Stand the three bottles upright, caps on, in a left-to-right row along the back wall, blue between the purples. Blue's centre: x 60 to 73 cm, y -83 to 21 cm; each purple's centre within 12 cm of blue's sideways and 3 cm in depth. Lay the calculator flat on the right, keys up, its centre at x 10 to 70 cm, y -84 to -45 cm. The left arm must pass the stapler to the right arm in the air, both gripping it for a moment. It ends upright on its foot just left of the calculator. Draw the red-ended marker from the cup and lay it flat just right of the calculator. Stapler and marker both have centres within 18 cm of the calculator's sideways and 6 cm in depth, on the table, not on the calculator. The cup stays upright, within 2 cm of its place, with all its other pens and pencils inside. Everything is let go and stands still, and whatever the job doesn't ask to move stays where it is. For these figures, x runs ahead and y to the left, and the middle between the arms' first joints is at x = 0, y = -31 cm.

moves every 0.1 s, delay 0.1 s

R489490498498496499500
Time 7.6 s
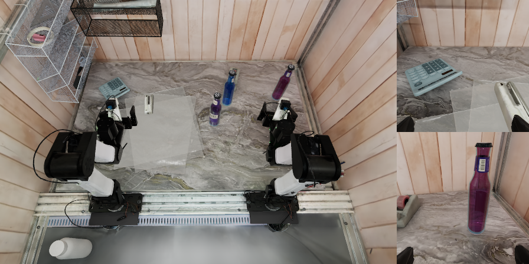C562 R580696389517510598598500482094 L415702391498520598600499502095

R478480496495493499500
R462464494492488498500
R450457493489484498500
R444466491482482496500
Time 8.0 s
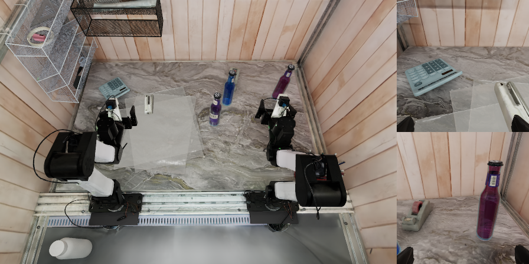C562 R573684388510508599600500490094 L415702391498520598600499502095

R443482488475481494500
R448501487473482493500
R454510486474484493500
R459512485477485493500
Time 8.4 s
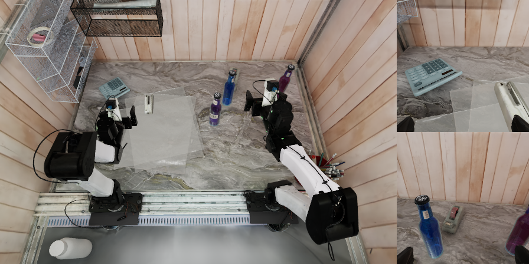C562 R555669387490519598599498511094 L415702391498520598600499502095

R458508485481485494488
R456504487484484495488
R458505488486485496493
R460507488487485496490
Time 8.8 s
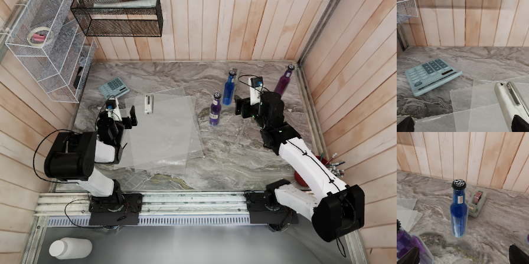C562 R541670384476537590596496527083 L415702391498520598600499502095

R464506489489487497490
R467504491491488498495
R472502492492490499500
R479500494494492499500
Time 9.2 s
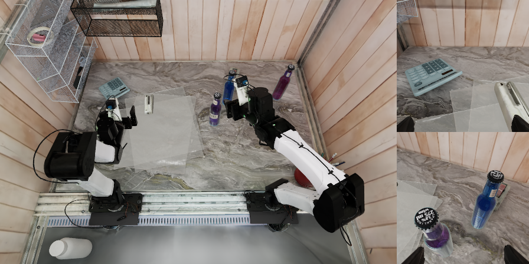C562 R530673381467548581592497539074 L415702391498520598600499502095

R482498495496493500495
R484497495497494500495
R484497496498495500500
R485495496498495501500
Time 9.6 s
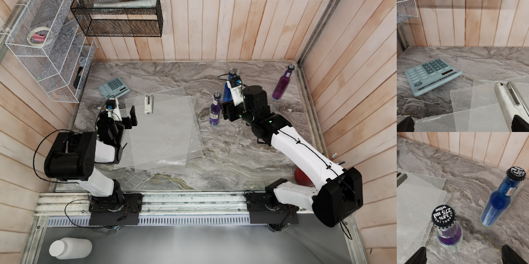C562 R526674380463552577589498545069 L415702391498520598600499502095

R486495497498495501500
R487494498498496501500
R487495498498496501500
R489494498499497501500
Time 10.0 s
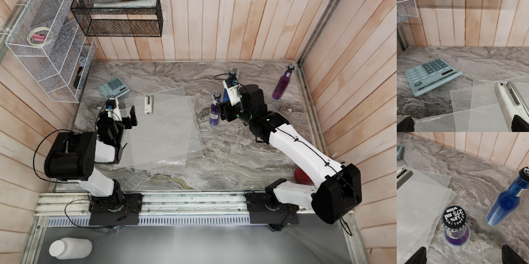C562 R523675380461554574588498548069 L415702391498520598600499502095

R493494498500497501500
R494494498
R495493499
R495493499
R495493499
R496494499
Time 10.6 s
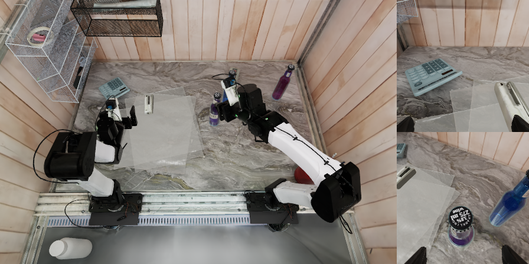C562 R521675379459555573587499549069 L415702391498520598600499502095

R497495500
R499498500
hold
hold
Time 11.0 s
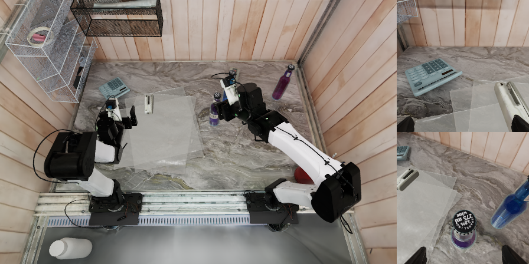C562 R520673379458554573586499550069 L415702391498520598600499502095

hold
R496508506
R492516513
R490521517
R490520518
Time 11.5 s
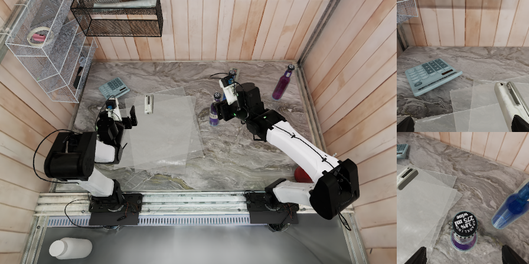C562 R519676381458556572586499550069 L415702391498520598600499502095

R492515515
R494512512
R495512509
R497513507
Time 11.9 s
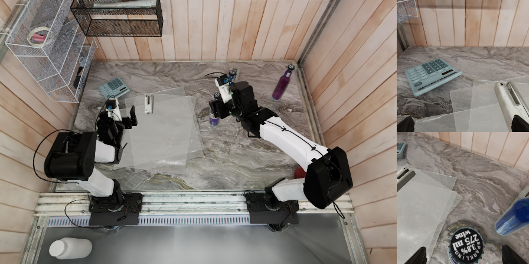C562 R516680386458555572586500551069 L415702391498520598600499502095

R498514506
R498515506
R498515506
R498515506
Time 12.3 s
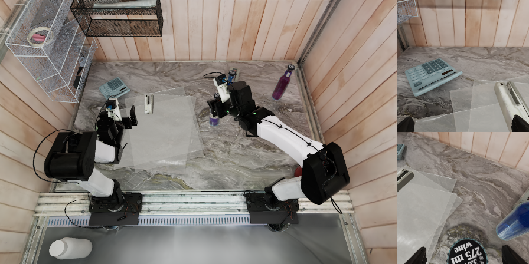C562 R515682388458554573586500551069 L415702391498520598600499502095

R499513504
R501510502
R502508500
R502508500
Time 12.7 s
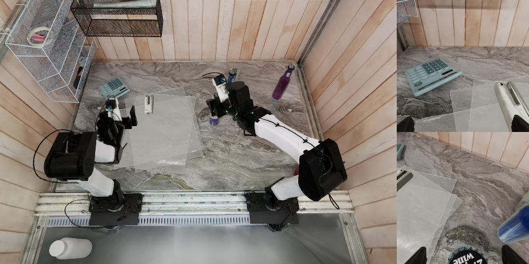C562 R514683389458554573586500551069 L415702391498520598600499502095

R502509499
R502509499
R502508499
R502504500
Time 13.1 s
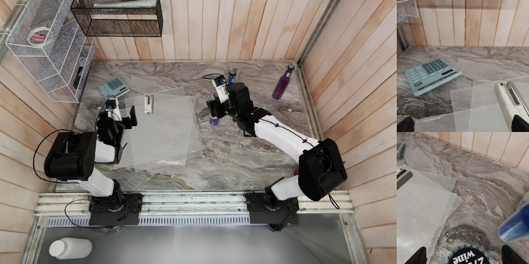C562 R514685389458554573586500551069 L415702391498520598600499502095

R501501501
hold
hold
R501502500
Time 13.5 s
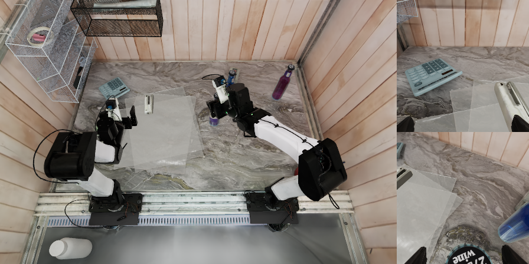C562 R514685389457554573586500551069 L415702391498520598600499502095

hold
hold
hold
hold
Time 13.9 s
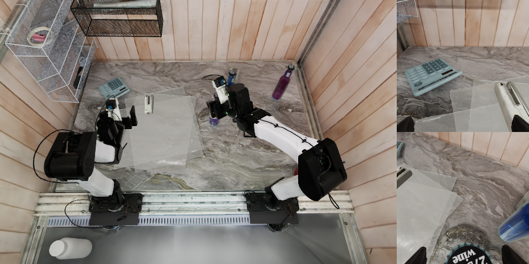C562 R514685389458554573586500551069 L415702391498520598600499502095

R500500500499500500460
R500500500499500500460
R500500500500500500460
R500500500500500500470
